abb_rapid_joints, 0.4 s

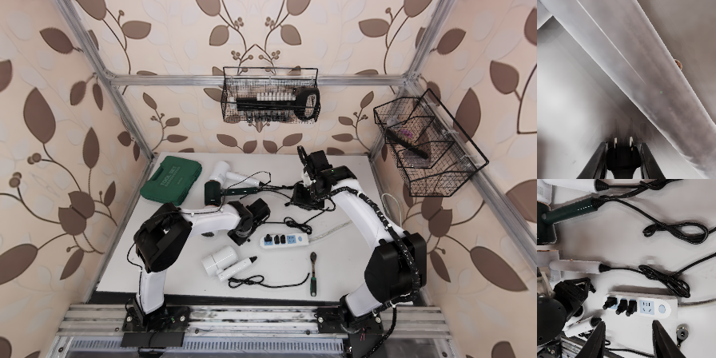R joints 19 90 80 -58 -14 25, 328 -152 191, 26 35 -90, 0 -93 -37, 40. L joints -48 116 76 -44 -16 -96, 295 54 18, 26 12 -96, 75 -66 12, 28. Camera -121 -58 878, 63 1 -78, 1 -100 -1
T_ROB_R: MoveAbsJ [19.1,89.6,80.0,-58.2,-14.1,24.6], vmax, fine, tool0;
T_ROB_R: g_MoveTo 39.9;
T_ROB_L: MoveAbsJ [-48.3,116.5,75.6,-43.9,-16.2,-96.3], vmax, fine, tool0;
T_ROB_L: g_MoveTo 27.8;

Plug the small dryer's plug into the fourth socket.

T_ROB_R: MoveAbsJ [39.4,73.6,58.4,-33.0,12.7,12.2], vmax, fine, tool0;
T_ROB_R: g_MoveTo 35.8;
T_ROB_L: MoveAbsJ [-46.7,105.9,75.7,-44.3,-6.3,-91.6], vmax, fine, tool0;
T_ROB_L: g_MoveTo 16.6;
